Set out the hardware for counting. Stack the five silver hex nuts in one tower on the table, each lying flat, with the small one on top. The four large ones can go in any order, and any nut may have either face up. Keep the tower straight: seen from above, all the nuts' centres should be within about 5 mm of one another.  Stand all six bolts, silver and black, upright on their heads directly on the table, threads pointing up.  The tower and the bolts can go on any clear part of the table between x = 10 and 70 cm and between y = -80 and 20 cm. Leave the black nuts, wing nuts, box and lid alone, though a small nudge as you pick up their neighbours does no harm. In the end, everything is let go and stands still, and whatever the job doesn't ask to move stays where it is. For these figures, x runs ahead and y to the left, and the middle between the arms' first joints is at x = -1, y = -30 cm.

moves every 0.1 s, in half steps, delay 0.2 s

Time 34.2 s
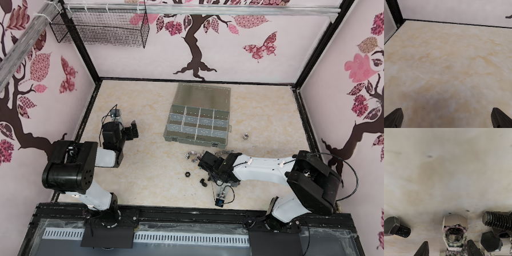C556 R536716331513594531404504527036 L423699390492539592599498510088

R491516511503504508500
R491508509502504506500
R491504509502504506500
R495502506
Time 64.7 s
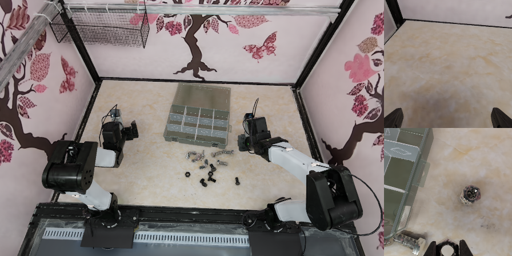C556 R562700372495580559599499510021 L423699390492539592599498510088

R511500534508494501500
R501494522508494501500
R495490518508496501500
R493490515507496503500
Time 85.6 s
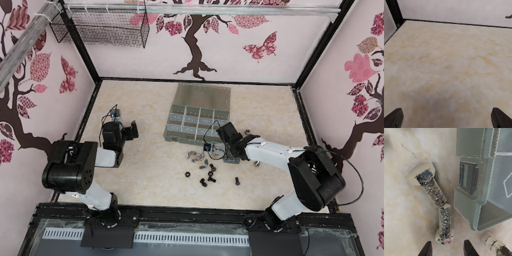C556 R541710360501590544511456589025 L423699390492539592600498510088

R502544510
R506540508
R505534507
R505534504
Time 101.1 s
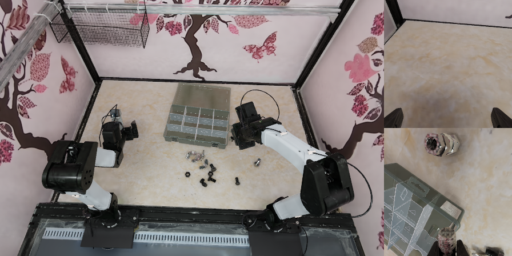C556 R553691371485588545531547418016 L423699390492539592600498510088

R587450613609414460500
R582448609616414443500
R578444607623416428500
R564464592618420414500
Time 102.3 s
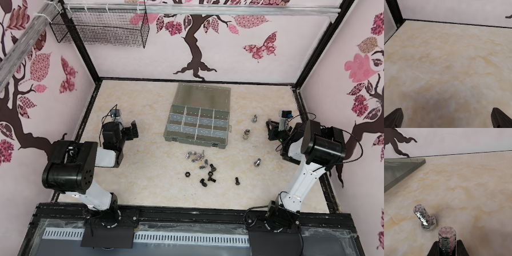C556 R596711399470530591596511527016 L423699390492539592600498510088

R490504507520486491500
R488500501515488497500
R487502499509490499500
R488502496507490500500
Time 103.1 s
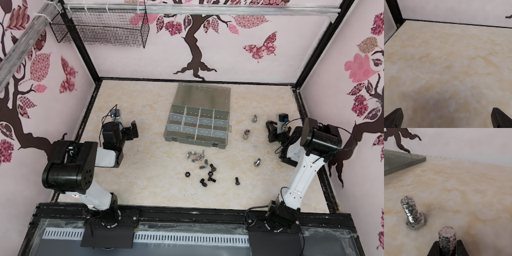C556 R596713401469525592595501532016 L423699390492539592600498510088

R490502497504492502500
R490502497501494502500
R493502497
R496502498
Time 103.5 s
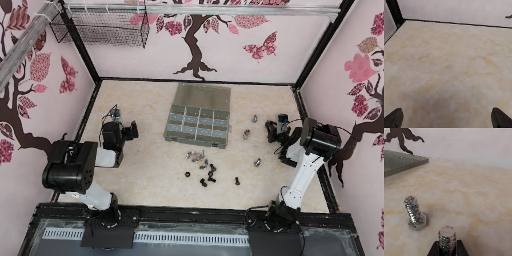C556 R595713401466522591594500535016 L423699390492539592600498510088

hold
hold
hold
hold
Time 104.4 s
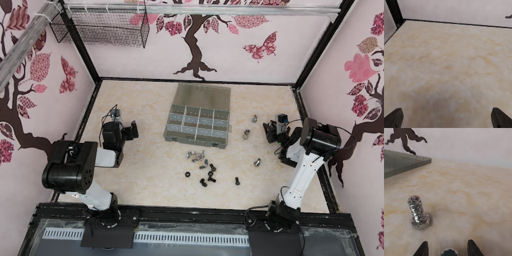C556 R595714400465523591593501536037 L423699390492539592600498510088

R500422493486502505500
R497424485476506512500
R490442475465510517500
R474480452441516524500
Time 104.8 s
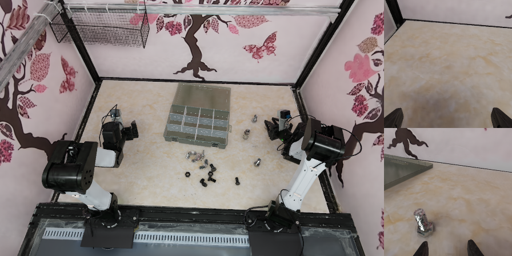C556 R595702400464525590593503536037 L423699390492539592600498510088

R457508432421522531500
R437524414405526532500
R428534401396528529500
R426532398396524519500
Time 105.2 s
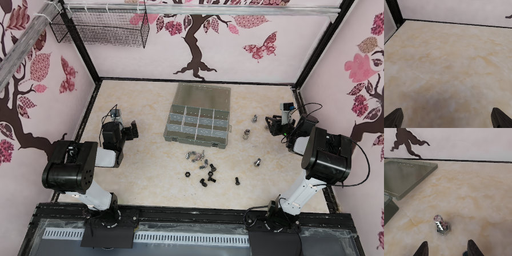C556 R589696394465544583593522528037 L423699390492539592600498510088

R425524394400522511500
R417522385407514500500
R409520378411506492500
R402520375419496482500
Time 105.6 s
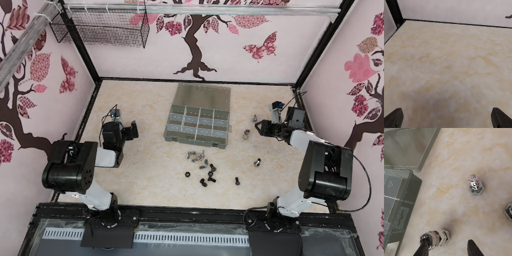C556 R574698382464573558592538509037 L423699390492539592600498510088

R402516378424490473500
R397516389440480467500
R396520402451474466500
R394532408468466471500
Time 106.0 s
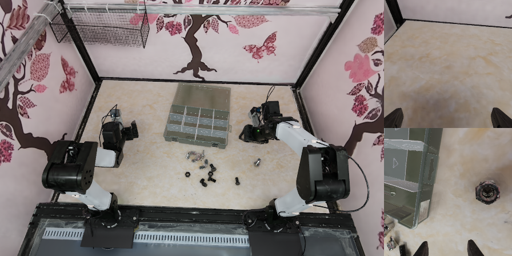C556 R553699367466591525594533508037 L423699390492539592600498510088

R391536415482462478500
R407536426494464487500
R420538439500468493500
R457538457500482493500
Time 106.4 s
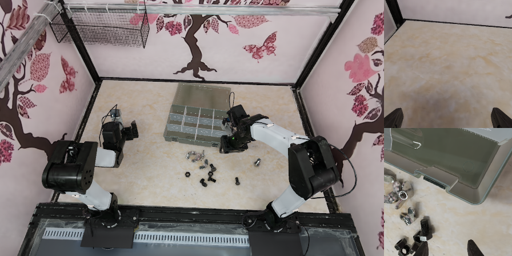C556 R531704353471596505592526529037 L423699390492539592600498510088

R484534470497490492500
R501520487499498491500
R508512494500502493500
R508506494500502493500
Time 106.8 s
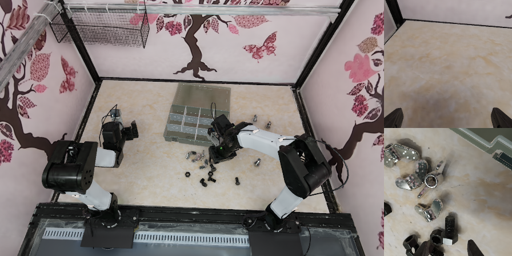C556 R525709347472596500589526537037 L423699390492539592600498510088

R508506494500502493500
R508506494500502493500
R508506494500500493500
R508504494
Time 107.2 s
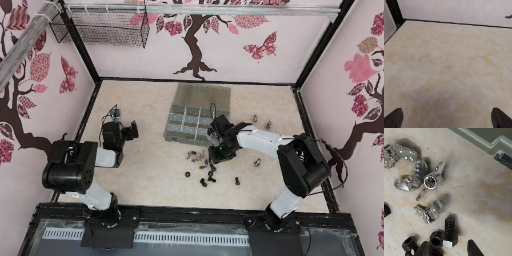C556 R525709347472596501589526537037 L423699390492539592600498510088

R508504494
R507504493
R505502494
R502500496
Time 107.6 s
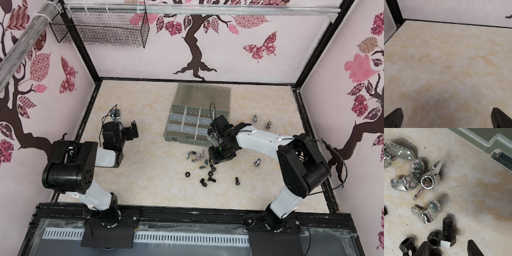C556 R526710347474597501590523537037 L423699390492539592600498510088

hold
hold
hold
R497502502501502502495
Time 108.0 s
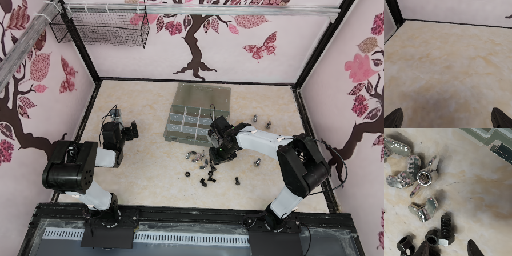C556 R526710347475597501590523536037 L423699390492539592600498510088

R498506504501504502495
R496516505501504502490
R495524506501506502490
R490530507501504502492
R487530506
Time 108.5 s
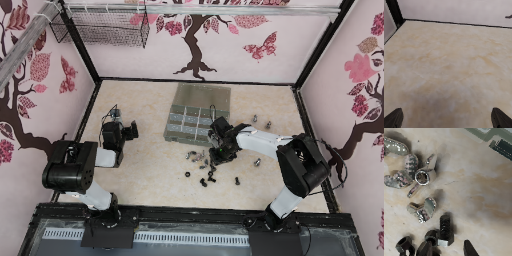C556 R526712346475597500591523535025 L423699390492539592600498510088

R489524508
R490520510
R490516510
R490516510
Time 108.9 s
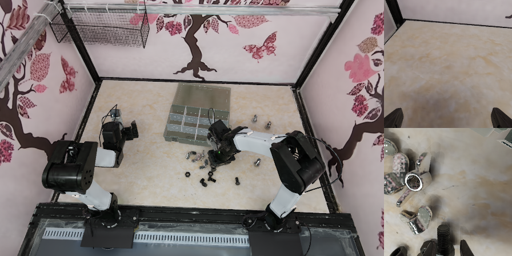C556 R525716346475597500591523534023 L423699390492539592600498510088

R492512506
R495510506
R495506506
R495504506
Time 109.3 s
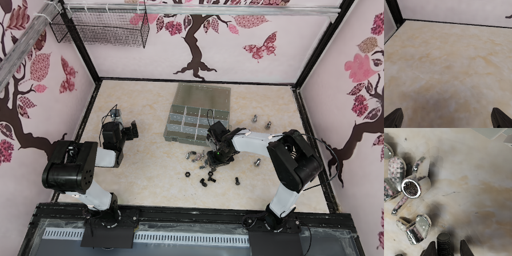C556 R525718346475597500591523534023 L423699390492539592600498510088

R496504505
R496504505
R498504504
R500502503
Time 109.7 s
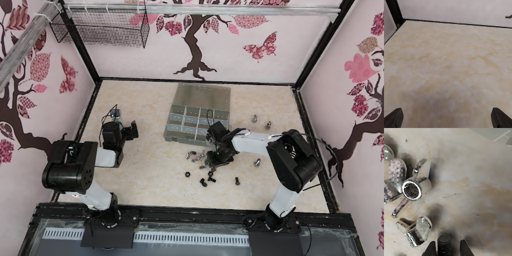C556 R524718346475597501591524534023 L423699390492539592600498510088

hold
hold
hold
hold
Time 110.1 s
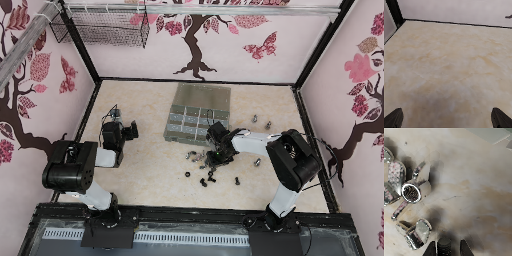C556 R524719347475597501591524534023 L423699390492539592600498510088

hold
R500500500500500500495
R500500500500500500495
R500500500500500500490
R500500500500500500491
R500500500500500500493
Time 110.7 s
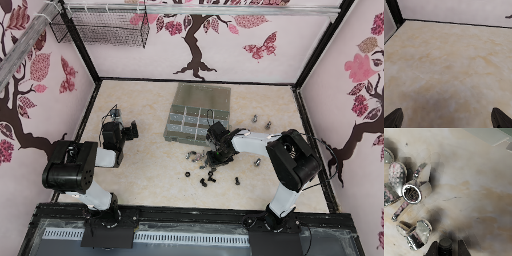C556 R524719347474597501591524534015 L423699390492539592600498510088

R500500500500500500493
R500500500500500500495
R500500500500500500495
R503490500500500500505
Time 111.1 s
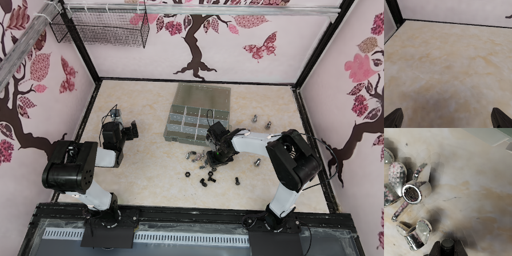C556 R524719347474597502591524534013 L423699390492539592600498510088

R504480499
R517456493496500498500
R526430489493498497500
R538402505500502510500
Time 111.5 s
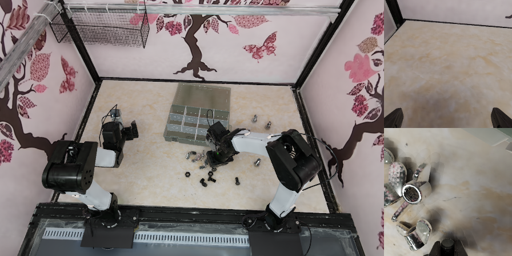C556 R524719346475597500591523534014 L423699390492539592600498510088

R546384527509506523500
R567390550524510542500
R578400562538508557500
R596422567562502564500
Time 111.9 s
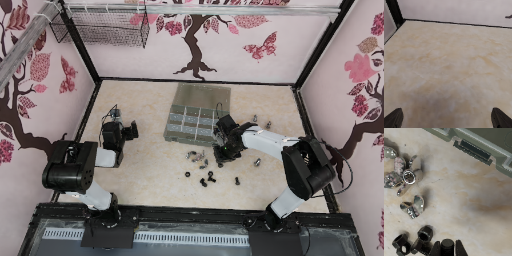C556 R534705350470595505592528528014 L423699390492539592600498510088

R601436571584494563500
R603442569607484552500
R602436575626480536500
R594438568635472515500
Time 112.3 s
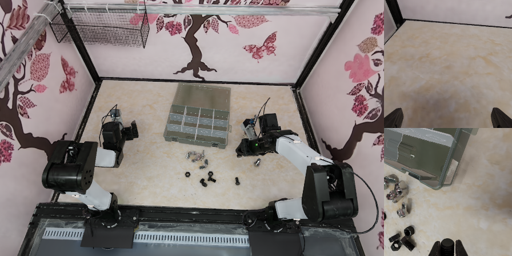C556 R556701357449579535586545525014 L423699390492539592600498510088

R585440562641468499500
R570452551635464483500
R561468538628462473500
R551482528609466470500
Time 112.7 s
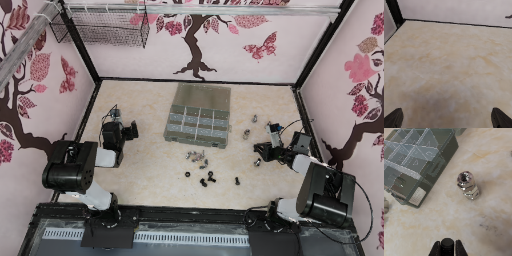C556 R574703363444548567583532546014 L423699390492539592600498510088

R545494522594470470500
R530504515569476476500
R516514508546482485500
R507508507530486491500
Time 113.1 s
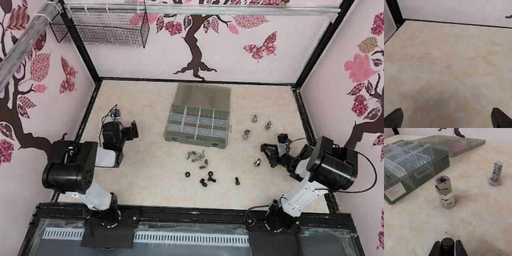C556 R582710365441529575580509559014 L423699390492539592600498510088

R505504507521490495500
R502502503513494498500
R503506500507498500500
R503506500
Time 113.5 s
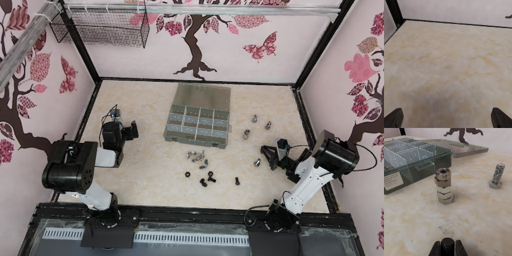C556 R582713366438522575577501564014 L423699390492539592600498510088

R503506500
R504506499
R504506499
R504506499
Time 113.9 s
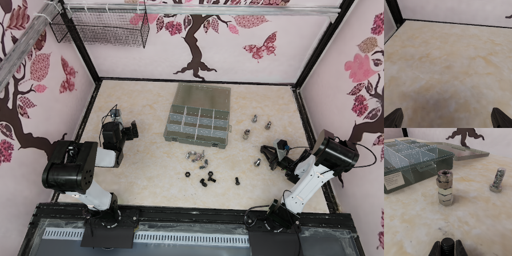C556 R582713366437521575576499565014 L423699390492539592600498510088

R503506498
R503506498
R502506499
R502506499
R502504499
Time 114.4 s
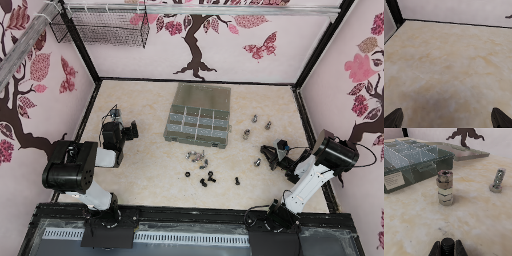C556 R582713366437520575576498565014 L423699390492539592600498510088

R502504499
R502504499
hold
R502500499497500500523
R500496500497500500523
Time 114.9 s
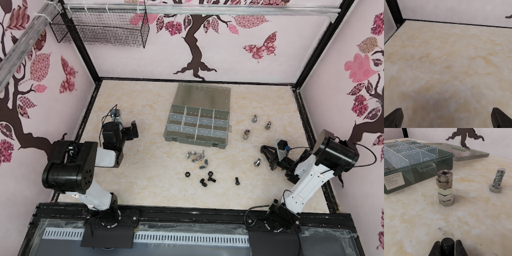C556 R582713366437520575576499565014 L423699390492539592600498510088

R499476498498498501514
R496450501503496500500
R488430494493498505500
R480426482480500509500
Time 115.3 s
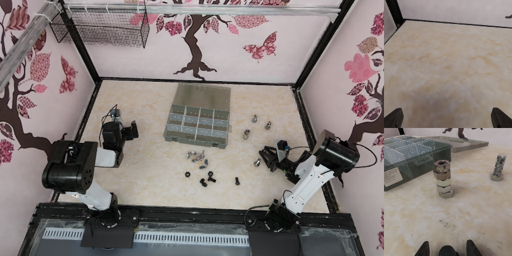C556 R583714365438525575578507562035 L423699390492539592600498510088

R460434464465502510500
R443448447454504508500
R417466431447498501500
R401480418443492496500
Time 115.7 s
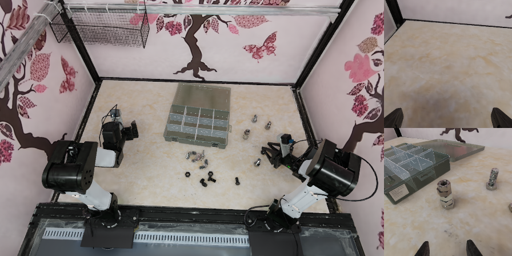C556 R581702362441533574580512558035 L423699390492539592600498510088

R389492412449480490500
R383500411455472485500
R379502419469458480500
R377496430484448477500
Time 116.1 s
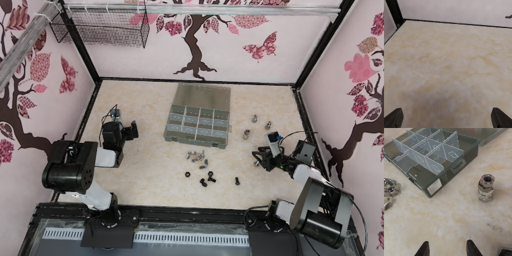C556 R564699350438553557576521562035 L423699390492539592600498510088

R374498447500440483500
R372500458515436490500
R387514467519444499500
R399524475519452506500
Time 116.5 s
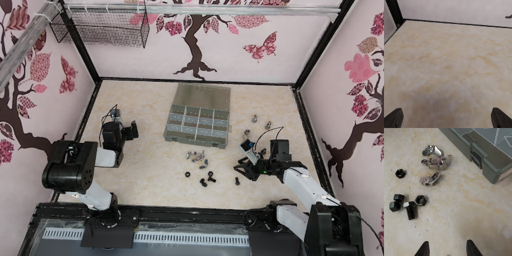C556 R542703336430566527553523582035 L423699390492539592600498510088

R432524480513470508500
R454514486509480509500
R469492505514490510500
R476482512515494511500
